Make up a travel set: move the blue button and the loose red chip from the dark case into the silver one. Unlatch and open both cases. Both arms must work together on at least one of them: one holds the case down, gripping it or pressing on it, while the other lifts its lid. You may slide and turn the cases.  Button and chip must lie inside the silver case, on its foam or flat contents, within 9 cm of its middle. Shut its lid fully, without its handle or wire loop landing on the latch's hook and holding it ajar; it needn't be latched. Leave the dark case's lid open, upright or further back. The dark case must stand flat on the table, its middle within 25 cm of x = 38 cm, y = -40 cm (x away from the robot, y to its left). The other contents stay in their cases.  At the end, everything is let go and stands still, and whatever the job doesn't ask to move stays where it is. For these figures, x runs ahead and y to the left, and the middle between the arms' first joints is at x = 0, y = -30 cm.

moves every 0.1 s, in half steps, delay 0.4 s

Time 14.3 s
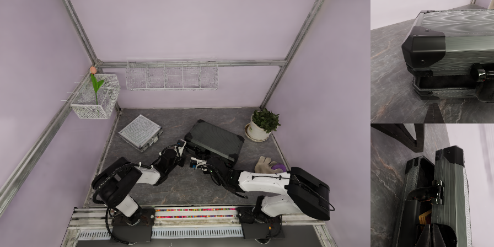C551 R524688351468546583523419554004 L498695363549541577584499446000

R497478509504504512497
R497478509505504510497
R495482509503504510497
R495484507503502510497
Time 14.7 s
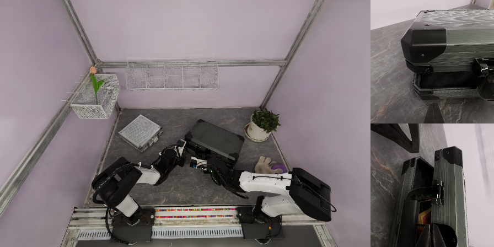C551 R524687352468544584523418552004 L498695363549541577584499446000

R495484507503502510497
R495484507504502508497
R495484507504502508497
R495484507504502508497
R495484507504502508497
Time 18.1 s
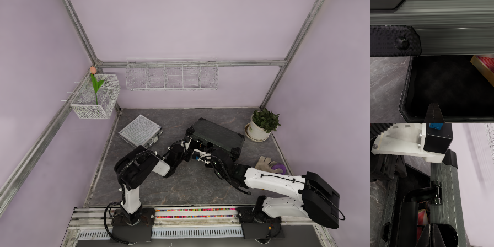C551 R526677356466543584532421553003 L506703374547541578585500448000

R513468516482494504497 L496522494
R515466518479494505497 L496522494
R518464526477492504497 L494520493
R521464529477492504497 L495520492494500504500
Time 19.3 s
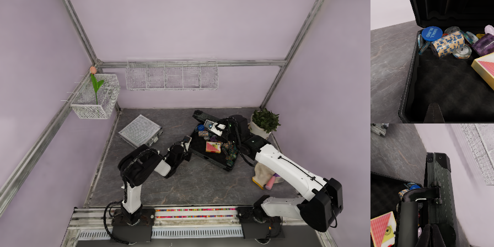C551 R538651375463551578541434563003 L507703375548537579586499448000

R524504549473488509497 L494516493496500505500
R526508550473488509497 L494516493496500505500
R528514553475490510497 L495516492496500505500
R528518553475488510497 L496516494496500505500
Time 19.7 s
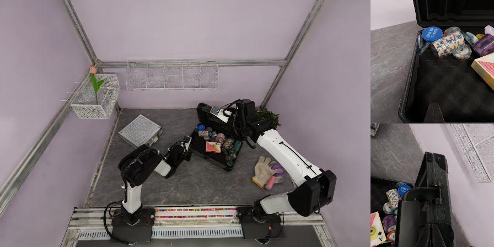C551 R545645387461555574544441567003 L507703375548537579586499449000

R525522548475488510497 L496516494496500505500
R522526544477490511497 L495516496494500504500
R515528533477490511497 L495516496496500505500
R512530526476490513497 L495516496496500505500
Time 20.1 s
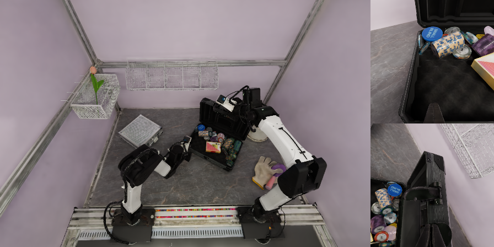C551 R551642399459558570546447571003 L507703375548537579586499449000

R505530517477490511497 L496514494496500505500
R499528508479490510497 L496514494496500505500
R494528498482490508497 L496514494494500504500
R490526492485490507497 L495514496494500504500
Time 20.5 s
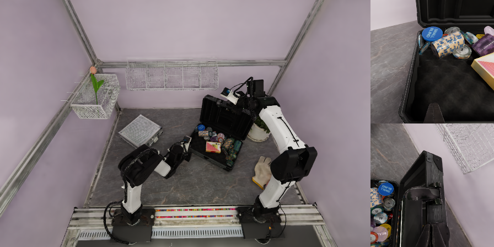C551 R557642408457561566548454574003 L507703375548537580586499449000

R491526490486490508497 L495514496496500505500
R491526490488490509497 L496514494496500505500
R491526490488490509497 L496514494496500505500
R491526490488490509497 L495514496496500505500
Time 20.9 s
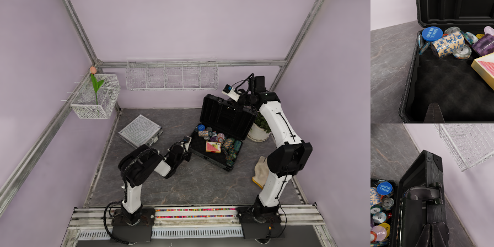C551 R558643411456563564549458576003 L507703375548537580586499449000

R491526490488490509497 L495514496496500505500
R491526490489490507497 L495514496494500504500
R491526490487492506497 L495514496494500504500
R490526492488494504497 L496514494494500504500
R491526490489496502497 L496514494496500505500
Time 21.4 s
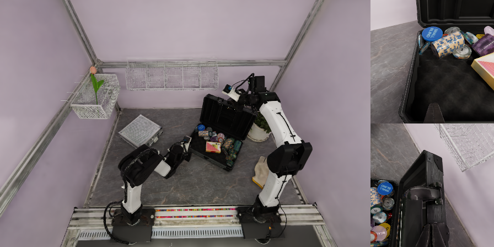C551 R558643411455563563549458577003 L507703375548537580586499449000

R489524490489496500497 L496514494496500505500
R489524490489496500497 L495514496496500505500
R491524490489498500497 L495514496496500505500
R493524491490498498517 L495504496496500505500
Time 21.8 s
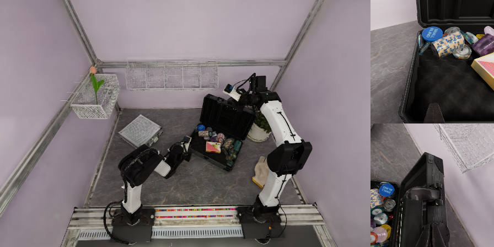C551 R559643411452562562548460578003 L507703375548537580586499449000

R493524491490498498517 L496496494494500504500
R491524490489498500514 L493468495494498504500
R478532484487496502500 L493444495494498504500
R480524478486496503500 L482424502491486501514
R489516477486496503500 L474406514492474493507
R496496464487498502500 L457400531493454485507
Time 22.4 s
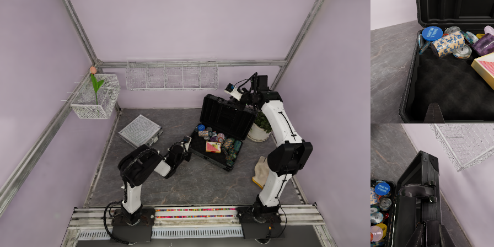C551 R561642412453561564548457576019 L506703375548538579586499449000

R499474455489498502500 L450378554501436475500
R474464437490504503500 L444374567503422469510
R449464419490508505500 L432382569501412468507
R411474393487518506500 L421390569499406468511
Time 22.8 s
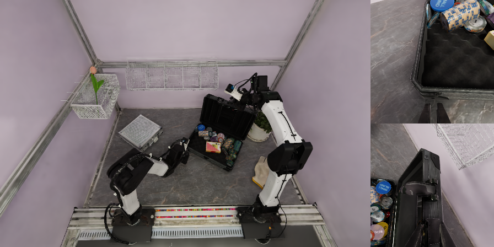C551 R561643411454563562548459577019 L499707369536558573589502455008

R381478377488524509500 L415396569500402470507
R386502399488534509500 L415404565500402470511
R409522435490544509500 L416420561497402473508
R448570496488556510512 L412436553494404476511
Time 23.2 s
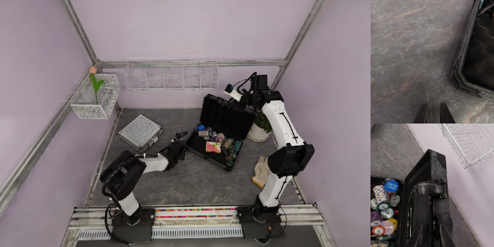C551 R557641405455566560550462578019 L487705371508570571599501488018

R472606535486562510512 L413442551493404478507
R482626561488562510514 L421442548496412482509
R478640573487560512508 L432444547500418483506
R468646571487558512513 L453446540506438483505
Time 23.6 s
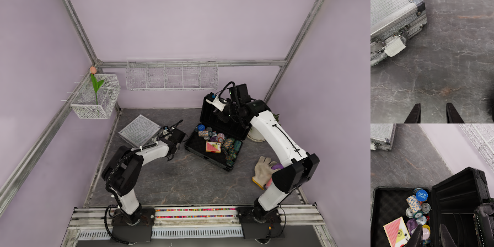C551 R536643389460570559556467576022 L471701376478580556594501535032

R464640568489556513509 L473448539512454485500
R465630566491554512513 L496450539521472484500
R468622565493554512508 L513450547527484484500
R472582554500544513507 L521452553531490484500
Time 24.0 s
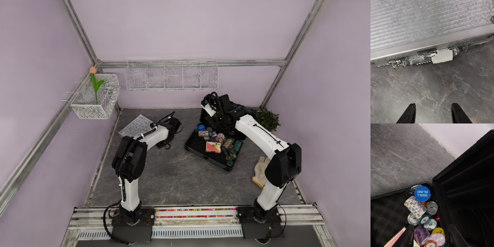C551 R533665397476575561575475561040 L456700379458586529570510571043

R477548540504536512500 L523452560534494483500
R484508522507524511500 L525452565535496481500
R486488514507514509500 L525452565535496481500
R489484507506508507500 L524456562534496483500
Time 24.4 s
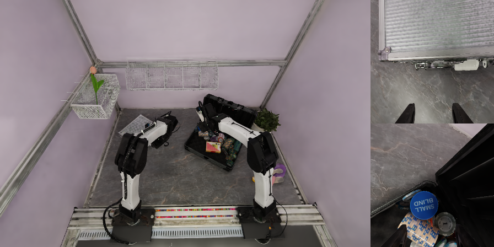C551 R529691406490581558588480543055 L452700376453587517560517579044

R490488503503506503500 L517464551528498487500
R492492499503504503500 L514472537523498489500
R492492499 L509476527518500492500
R493498495 L506482517513500494500
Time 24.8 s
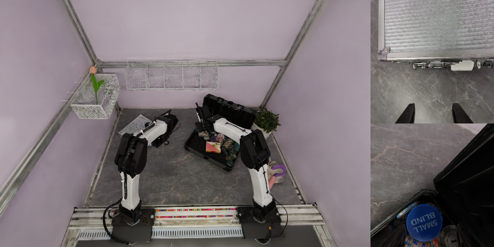C551 R527696410494580559593483533057 L453698378455587519559513580044

R495500496 L505490510507500498500
R497500497
L500504500
L498504499
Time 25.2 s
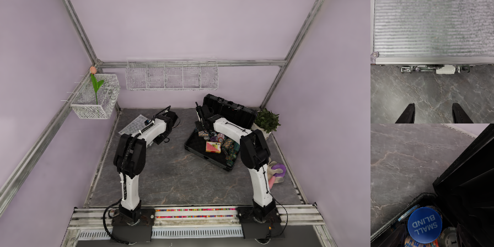C551 R527695410494579560593484531057 L454695382459587527558502581044

L499504497
L498504499
L499504497
L498504499
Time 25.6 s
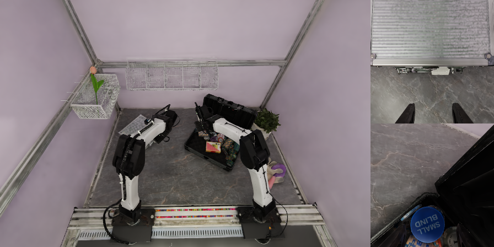C551 R526695410494579561594484531057 L455694384460587529558499581044

L499504497
L499504497
L499504497
L495510502496500499500
L490514505
L479526511492500493500
L468540518488500487500
L468550522487502484500
L472554524487504483500
L489548519490508486500
L498542516493508489500
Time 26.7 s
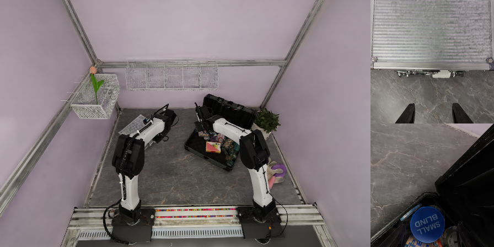C551 R526695410494579561594484531057 L452694384460588528557500582044

L504538512496508492500
L503540510498506495500
L500536506498504495500
L498536499495504496500
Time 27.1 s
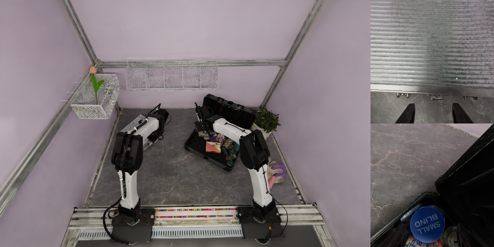C551 R526695410494579561594484531057 L446701387465591522555501583044

L498534495492504497465
L496532492492504497465
L495530492492502499482
L495530490492502499500
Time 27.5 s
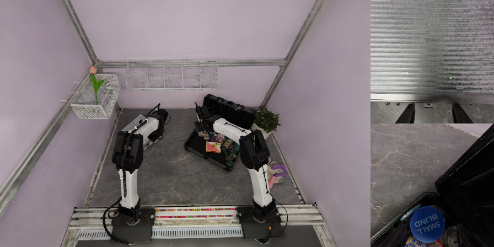C551 R526695410494579561594484531057 L447703389467591524556499583044

L496530492492502497500
L496530492494502498500
R500502500 L496530492494502498500
R500506500498500499500 L496528492494502498500
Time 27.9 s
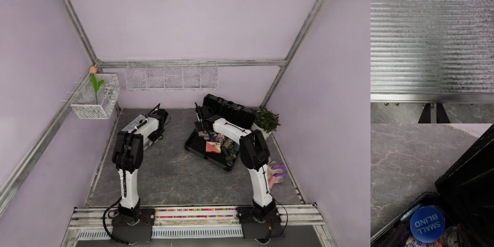C551 R526695410494579561594484531057 L447703389468592524557499582009

R500514500 L497530490498500506500
R499524502496500499500 L497530490502500511500
R501530503495500496500 L497530490513500524500
R499538502495500496500 L497532490519500535500
R499544502493500495500 L497532490525498541500
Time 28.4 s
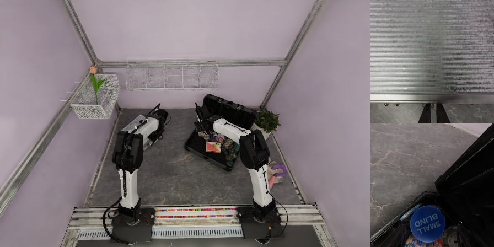C551 R526695410494579560594484531057 L447703389468591524558499582009

R501548503493500495500 L499532491527496544500
R501552503493500495500 L496530492528494540500
R501550503493500495500 L494528493527494537500
R501546503493500495500 L494502504530494534500
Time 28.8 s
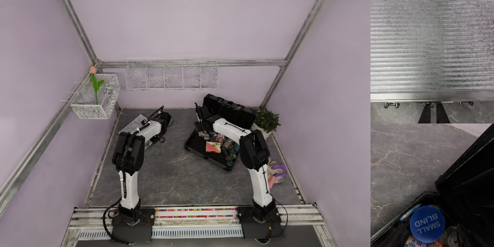C551 R526695410494579560594484531057 L447703389457584533560499580009

R502544501493500495500 L499480515532496529500
R502540501494500498500 L503474514527496519528
R502534501494500498500 L499480508519496513528
R502534501494500498500 L499486504512496509515
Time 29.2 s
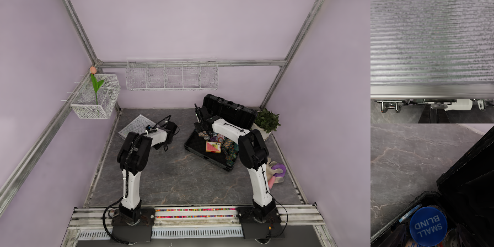C551 R526698410494580560594483531057 L446711386441571538559505581008

R502532501494500498500 L500490500508498507500
R502532501494500498500 L501492498504498506500
R502530501 L503492497504498506500
R502520501 L503494497509500512500
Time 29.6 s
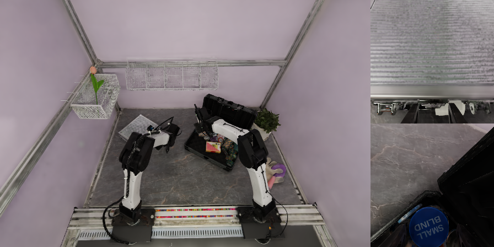C551 R526699410495580559594483531057 L446709388436563545558501581036

R503512499 L503498497511500517500
R502510494 L501500498508500514500
R502508494 L498498499505500508500
R502508494 L497494501505498504500
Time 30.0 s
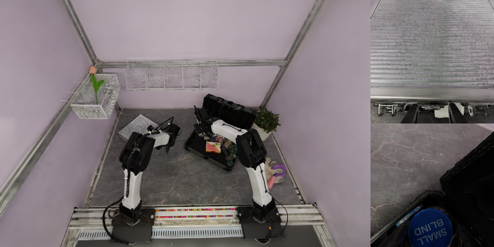C551 R526702410495581559593483531057 L446708389435560546557500582036

R502508494 L499494502
R502508494 L499494502
R502508494 L501496503
R504508495
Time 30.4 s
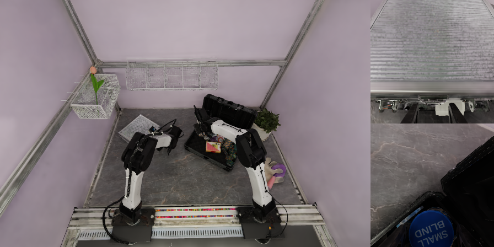C551 R526702410495581559593483531057 L446708388431555548558501582036

R504508495
R502508494
R502508494
R504506495
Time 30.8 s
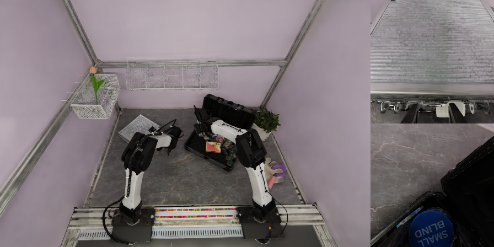C551 R526702410495581559593483531057 L446708388430553548557501582036

R504506495
R504506495
R502506494
R501504496
R501504496
R503504497
R503504497
R501504496
R501504496
R501504496
R501504496
R501504496
R503504497
R503504497 L501500498496502494500
R501504496 L501500498491502488500
R501504496 L501498498482502474500
R501504496 L504494499472502460500
R503504497 L502488501466502447506
R503504497 L499484497462502441506
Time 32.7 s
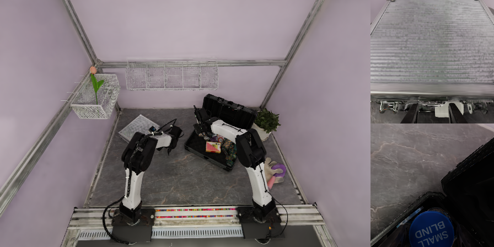C551 R526702411495581559593483531057 L446708388431554548557501582036

R501504496 L501484492461504439505
R501504496 L506486489460506441500
R501504496 L503488491467506450500
R503504499 L503488491476506461500
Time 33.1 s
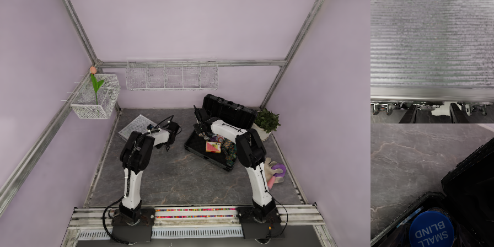C551 R526702411495581559593483531057 L446709389440569540557501582040

R503504499 L503492492486504476500
R501504496 L502494494491504484500
R501504496 L502494494495504490466
R501504496 L501496496497504490466
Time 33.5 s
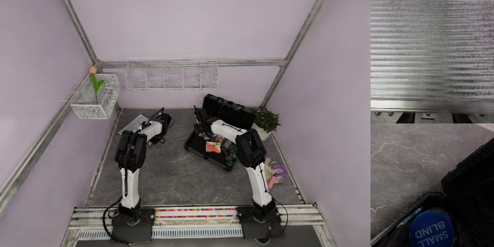C551 R526702411495581559593483531057 L446708389460588526557501582043

R503504499 L501496498496502492483
R501504498 L502496501499502491486
R501502496 L502496501499502491486
R501502496 L502496501500502494486
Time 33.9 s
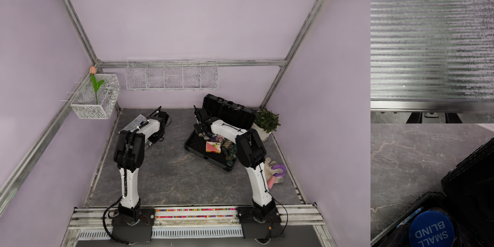C551 R526702411495581559593483531057 L446707389465591522557502582026

R503502499 L502496501
R503504499 L502496501
R501502498 L502496501
R501502496 L502496501
